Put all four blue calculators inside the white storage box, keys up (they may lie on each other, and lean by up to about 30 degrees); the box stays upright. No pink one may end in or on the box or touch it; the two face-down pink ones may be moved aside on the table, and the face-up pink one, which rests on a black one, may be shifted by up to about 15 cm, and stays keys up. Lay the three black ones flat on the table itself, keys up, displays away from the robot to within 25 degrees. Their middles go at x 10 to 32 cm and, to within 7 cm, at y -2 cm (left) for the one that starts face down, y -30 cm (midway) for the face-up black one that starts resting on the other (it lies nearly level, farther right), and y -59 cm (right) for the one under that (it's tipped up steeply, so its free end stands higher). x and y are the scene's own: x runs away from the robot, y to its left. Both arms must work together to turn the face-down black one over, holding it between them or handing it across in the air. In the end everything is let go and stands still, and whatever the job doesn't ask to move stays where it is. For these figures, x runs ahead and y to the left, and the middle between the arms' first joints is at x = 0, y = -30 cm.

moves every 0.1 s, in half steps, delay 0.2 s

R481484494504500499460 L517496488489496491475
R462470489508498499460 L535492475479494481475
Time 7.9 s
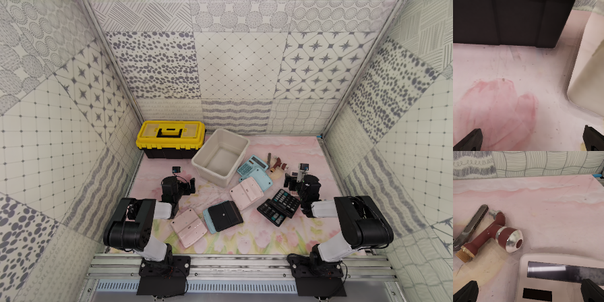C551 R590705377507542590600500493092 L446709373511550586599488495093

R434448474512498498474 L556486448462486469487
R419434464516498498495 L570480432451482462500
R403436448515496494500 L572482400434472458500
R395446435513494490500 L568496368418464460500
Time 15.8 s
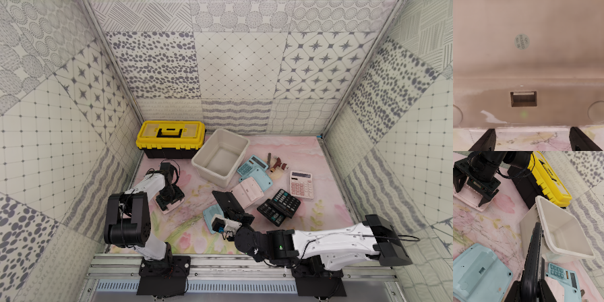C551 R499666316447535577551440562018 L435717342499600501577500563068

R517452506423510562490 L515406476
R517458504421514561490 L532398470499528490500
R516468502421518559490 L548410453496558482500
R514482502418522553490 L562436435491586479500
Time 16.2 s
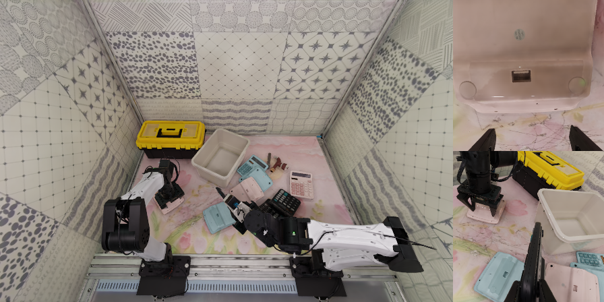C551 R503661320441544568568480571018 L436708342499600504579499562068

R515492504416526551490 L568448433493602475500
R515502510409534548490 L569452439500608472478
R516512512403540547490 L567450445506612471478
R514522514397548546490 L570448449514614470488
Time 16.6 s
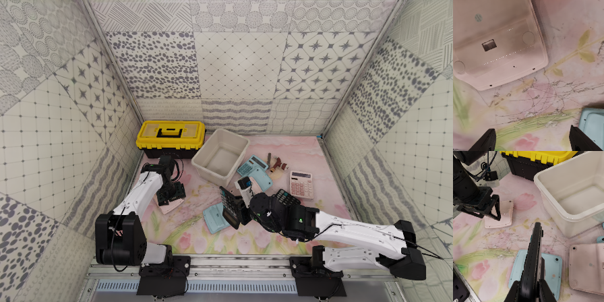C551 R507661323439554558577523559018 L442697337506600504596493528063

R513534510395552542490 L570446451518614467500
R513538506392556538490 L568446451522614467500
R510536503394558536490 L568446451524614467500
R508534501393560534490 L572446450530612466500
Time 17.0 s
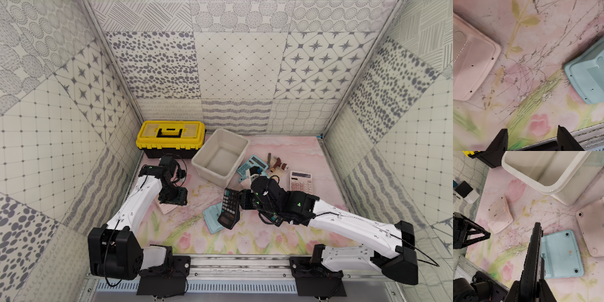C551 R511666329442568546580557517018 L451690332519598504595483473046

R506532499395562532490 L574446450532612464500
R501530496401560529490 L576444450535608461500
R499526492409556526490 L577442454539606459500
R494516489422546520490 L575446456539596459500
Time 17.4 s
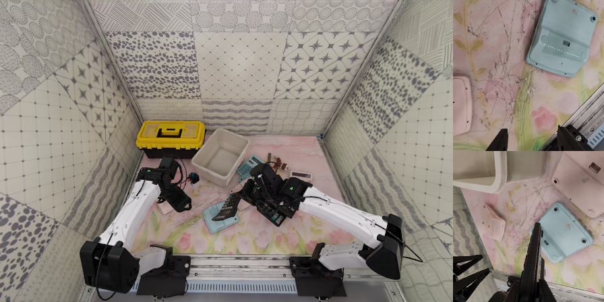C551 R514674334445579528568562460018 L459684327532595505565482426046

R493508489434540517490 L573448456537588461500
R492496487455524514490 L568454461532574464500
R494490483473514512490 L562462466526562466500
R496486482485504508490 L547470476516540472500
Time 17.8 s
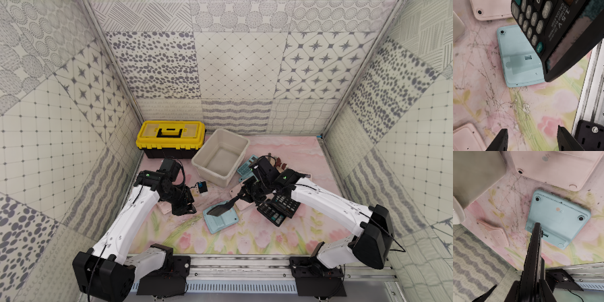C551 R514680335445582514549545425018 L468678322546589504522493403046

R496486484491500505490 L534476483509524477500
R496488486493500505490 L524482487504512481500
R496486486495498505490 L521484489502508484500
R496488488495498505490 L519486489500506486500
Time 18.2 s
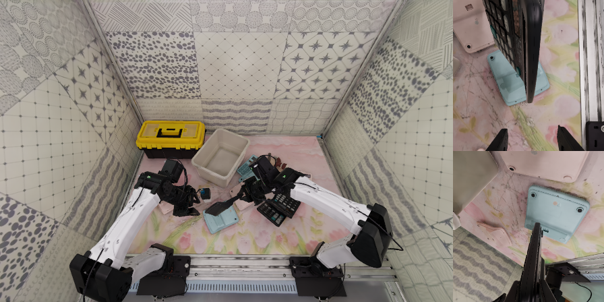C551 R514680334443582511544541420018 L472675320553585501502500400046

R499488492 L519486488498504486500
R499490496 L515488488498504488500
R500492498 L511492491497502492500
R502494500 L507498495
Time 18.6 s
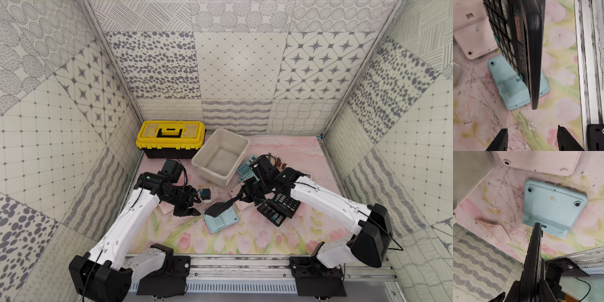C551 R513679333442581508544539419018 L473674319556583501500501400046

R502494502 L504502498
R502494502
R500496502
L498504500
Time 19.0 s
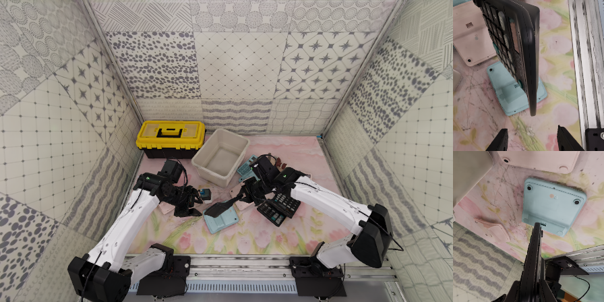C551 R513679333442581508544539419018 L475673318558581500499501400046

L498504500
L498504500
L498504500
L498504500
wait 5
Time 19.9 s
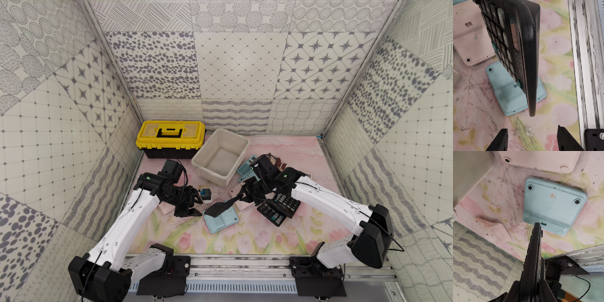C551 R513678333442581508544540419018 L475673318558581500499500400046

L510518497494500501500
L520534495488502504500
L528544496490500503500
L531542502
L527534507
L524526511506496499500
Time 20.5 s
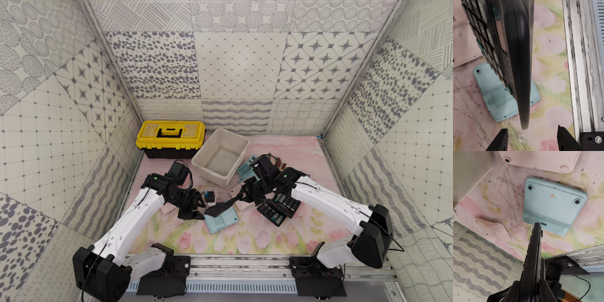C551 R513678333442581508544540419018 L478679316557582493497493400046

L518516514508496499500
L514510514508496499500
L508504513506496499487
L503502510504498499487
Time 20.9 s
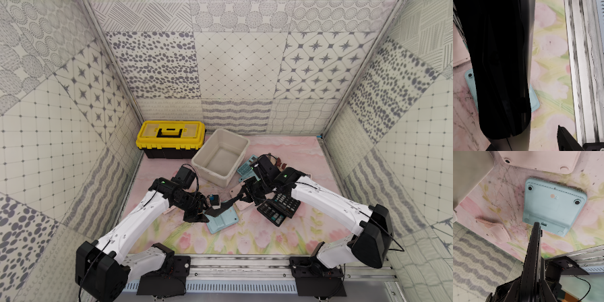C551 R513678333442581508544540419018 L481684316557582493498493400046

L499500506504498501493
hold
hold
hold
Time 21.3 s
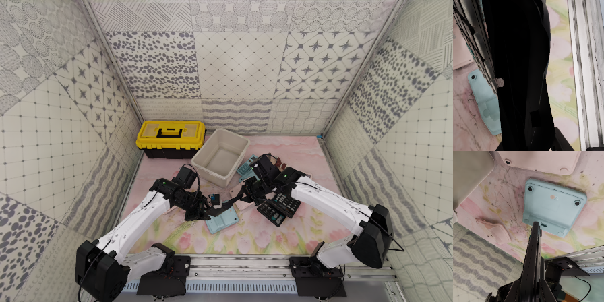C551 R513678333442581509544540419017 L482684317557582494499494400034

L498500502502500502466
L498500502502500502466
R499498504 L497500494498500500487
R499498504 L497500494498500500488
R499498504 L497500494498500500488
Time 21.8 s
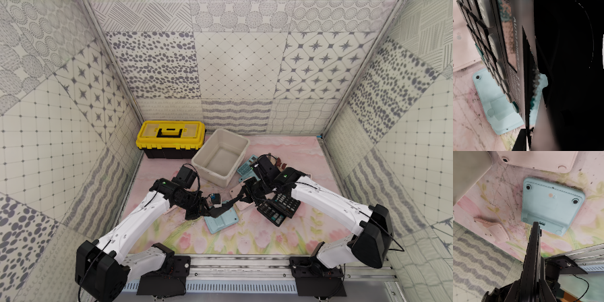C551 R513678332442581507544539419017 L482684318557582496499496400013

R499498504 L497500494
R499498504 L499500494
R499498504 L499500494
R501500504502502500528 L499500494
R501500504502502500528 L499502494
R501500504502502500523 L499500496
R509508495 L505494507
R509510493497500494500 L507492509505502495490
R509510491497500494500 L507492509505502495490
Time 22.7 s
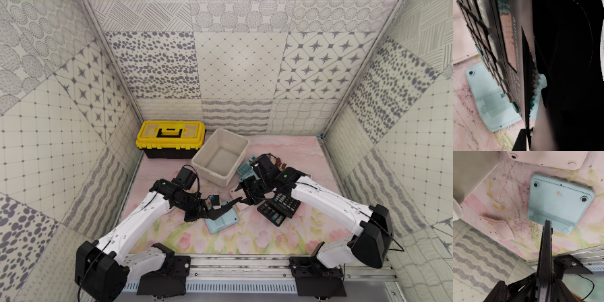C551 R512677334440579510542542420044 L481685316556583494500493400013

R509512493497500494500 L507492509505502495490
R525492491497500494500 L507492509505502495490
R539472489495500495500 L505492507
R552456481503490492500 L505492507
R559448476511482491500 L505492507
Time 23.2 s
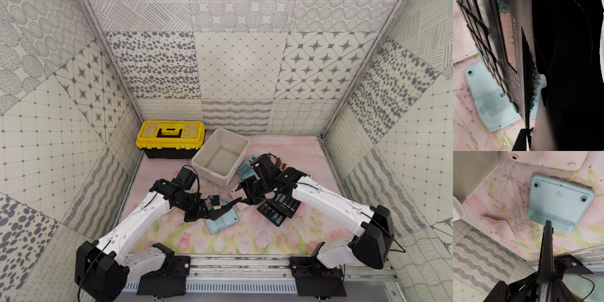C551 R513676333440580510542542419044 L481686316556583494500492400013

R542490464530458480500 L504480501494488497490
R523534461546438470500 L501470494485474496490
R504570465562424464500 L498454484469456496490
R492590469569416459500 L490446471457440497490
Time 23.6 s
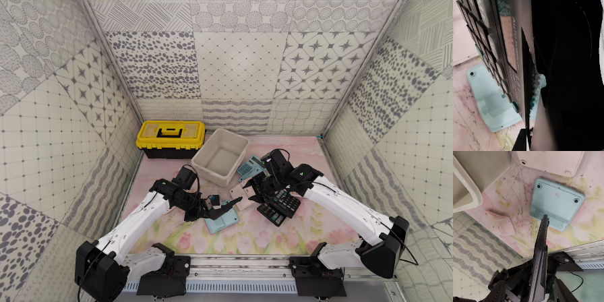C551 R520667332441579514549549428044 L482684317556582495501493400013

R485582480578416462528 L485442464441424500490
R481566492584414467528 L482444458432414501490
R479558495589414468515 L479452466426404504490
R480554499591416468500 L477460477422398506490
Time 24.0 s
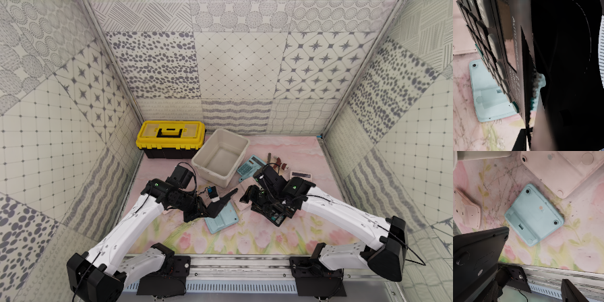C551 R519679325450585517580552471064 L481676314560580498526478406013

R479554497590416466500 L475472495422394508490
R480554499590418464500 L473482510425392510490
R482554498590420460500 L473494524427392512490
R482554498589422456500 L474502532427392513490
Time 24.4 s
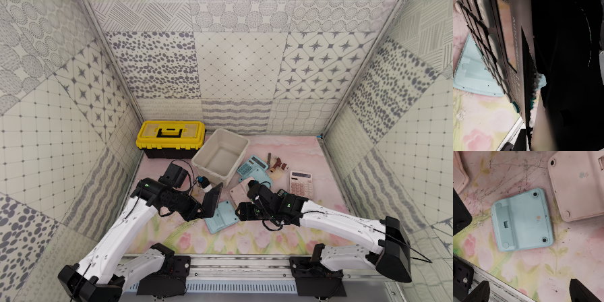C551 R517689321454584529588539527072 L479669312560580499563452439013

R478546499589424454500 L473510538427392515490
R474542499589426454500 L469514538428392517490
R466534498591428452500 L467518539428392519490
R461528497590430450500 L464522537430392521490
